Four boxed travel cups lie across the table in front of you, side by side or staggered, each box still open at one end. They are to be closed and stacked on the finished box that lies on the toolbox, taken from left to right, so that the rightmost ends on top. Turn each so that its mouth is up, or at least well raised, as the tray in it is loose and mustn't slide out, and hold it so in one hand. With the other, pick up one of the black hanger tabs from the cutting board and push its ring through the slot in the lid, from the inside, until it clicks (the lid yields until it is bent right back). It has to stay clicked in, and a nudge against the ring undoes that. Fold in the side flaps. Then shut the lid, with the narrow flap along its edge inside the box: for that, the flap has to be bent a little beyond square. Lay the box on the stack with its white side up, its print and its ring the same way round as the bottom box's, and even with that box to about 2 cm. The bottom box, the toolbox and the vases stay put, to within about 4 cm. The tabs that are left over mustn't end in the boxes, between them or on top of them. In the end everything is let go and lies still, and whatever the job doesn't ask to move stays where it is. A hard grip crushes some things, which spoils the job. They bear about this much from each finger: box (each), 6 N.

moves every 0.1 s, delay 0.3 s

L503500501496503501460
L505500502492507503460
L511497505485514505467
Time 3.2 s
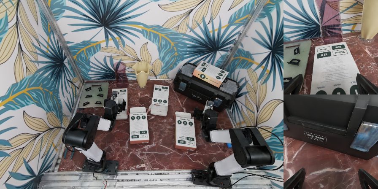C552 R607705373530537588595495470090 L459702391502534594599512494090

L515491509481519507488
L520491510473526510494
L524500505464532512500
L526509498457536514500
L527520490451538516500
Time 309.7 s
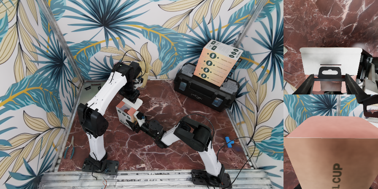C552 R483698354420503559559501580055 L487672367504600508580502440051

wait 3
L500501500
L500502500
L500503500499500500490
L500504500
L500505500498500501490
L501507500
L501508501
L501507501498500501490
L501506500
L501506500
L500504500
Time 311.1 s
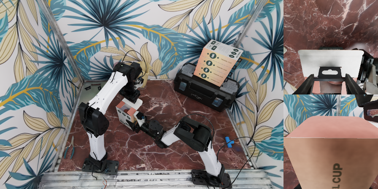C552 R483698354420503559559501580055 L487673367503600507580502441051

L500503500
L500503500
L500502500
L500502500
L500503500
L500502500
L500502499
L500502499
L499502499
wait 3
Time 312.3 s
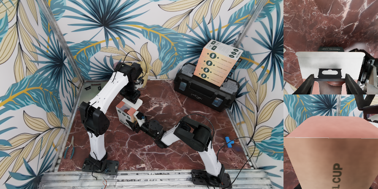C552 R483698354420503559559501580055 L487674367502600506581502441051

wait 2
L501502500502500499490
L501504501503500497490
L501504501505500496490
L501499500507500495490
L501499500505501496514
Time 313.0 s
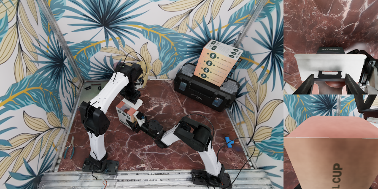C552 R483698354420503559559500580055 L487676368502600506581502441051

L501499500503500497511
L500499500501500498508
L501496501
L501496500
L501496500
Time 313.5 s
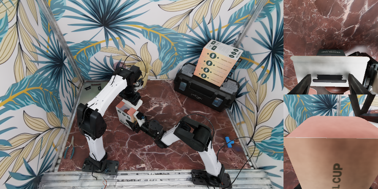C552 R483698354420503559559500581055 L487677367505599510581502441062

L501490500500501498500
L501485499497501498500
L501485499
L500490500
L497499498497500501500
L497501499497500501500
L498500501
L499500502
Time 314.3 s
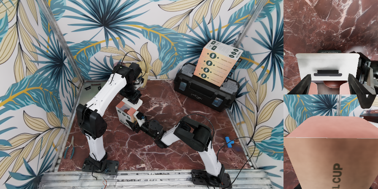C552 R483698354420503559559500581055 L488673367508599510580500441062

L499499502
hold
hold
hold
hold
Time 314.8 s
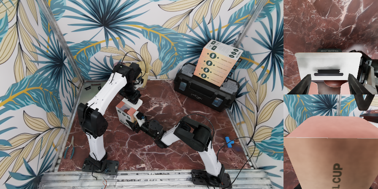C552 R483698354420503559559500581055 L488674367507599508581499441062

hold
L500500500500500500470
L500500500500500500470
L500500500500500500484
hold
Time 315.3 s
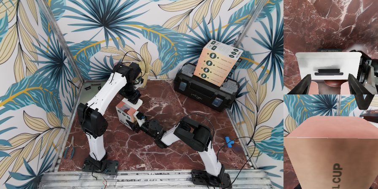C552 R483698354420503559559500581055 L488673367507599508580499441055

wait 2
L500505500499500502500
L499509500497500503500
L499512500496500504500
L498513500496500504500
L498511500498500503500
L498513499498500502500
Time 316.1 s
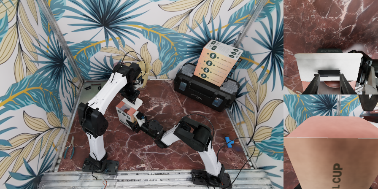C552 R483698354420503559559500581055 L488675368506600507580499441033

L498516499498500502500
L498519498498500503500
L497521497497500503500
L497523497496500503500
L497519497497500503500
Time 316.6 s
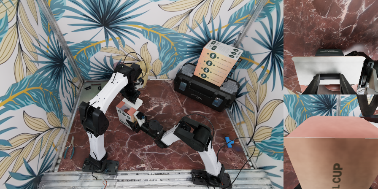C552 R483698354420503559560501580055 L488676368506600507580499441033

L496519496496500504500
L496519495495500504500
L496519495495500504500
L496519495495500504500
L495519495495500505500
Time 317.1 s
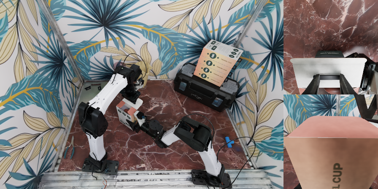C552 R483698355420503560560502580055 L489677369507599508580499440033

L495519495495500505500
L496519495494500505500
L496519495494500504500
L496519495494500504500
L496519495495500504500
L496519495495500505500
L495519495495500505500
L496510495495500505500
L496502495495500504500
L497493496496500504529
L497486497497500503529
L497488496499500502516
L496493494
L496500493498500503500
L497500495
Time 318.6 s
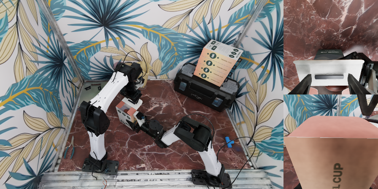C552 R483698354419503559559499581055 L489675369506600507580499441061

L497500497
L498500498
L499500498
hold
hold
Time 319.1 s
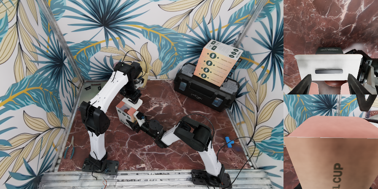C552 R483698355420503560560499580055 L488674368505600505580499441061

hold
hold
hold
hold
L502495501502498498500
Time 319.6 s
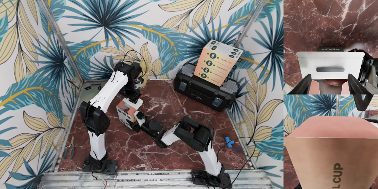C552 R483698355420503560560500580055 L487674368504600505580500441061

L504489503503497497500
L505487507504490495460
L505485511505482494460
L505486516505471492463
L506487520504463490483
L507492524502455489493
L506499527500449488500
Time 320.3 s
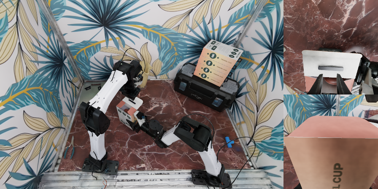C552 R483698355420503560560500580055 L488671370506599509586500449017

L506507531497442487500
L507509533496437485500
L508507534497437485500
L508506532498438485500
L507505528498446486500
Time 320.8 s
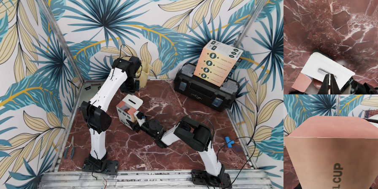C552 R483698355420503560560500580055 L490669377509598515600491502002

L506505525499453488500
L505510521498464491500
L504516518497473494500
L503529514494483498500
L503540512492490501500
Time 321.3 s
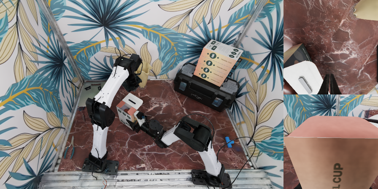C552 R483698355420503560560500580055 L492671385511598519576479562002

L502546510491494503500
L501548508490496504500
L498531503493497503500
L494515498496498501500
L490499493
